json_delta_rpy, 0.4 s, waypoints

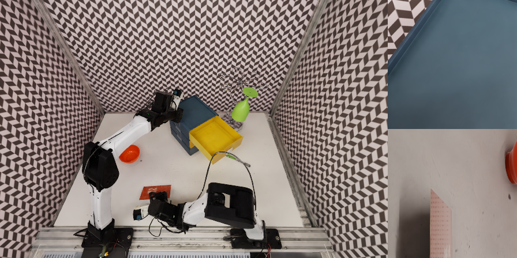R 159 141 52, 60 63 -48, 60 4 80, 14. L 523 21 235, 73 -39 -57, -47 -88 0, 5. Camera -118 -63 870, 64 1 -77, 1 -100 -1

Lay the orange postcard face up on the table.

{"right": {"position": {"x": -2.0, "y": -1.4, "z": -11.0}, "rotation": {"roll": 0.2, "pitch": -0.5, "yaw": -0.5}, "grip": 0.53}, "left": {"position": {"x": -12.7, "y": 7.0, "z": -26.2}, "rotation": {"roll": 0.9, "pitch": 1.7, "yaw": 0.0}, "grip": 0.05}}
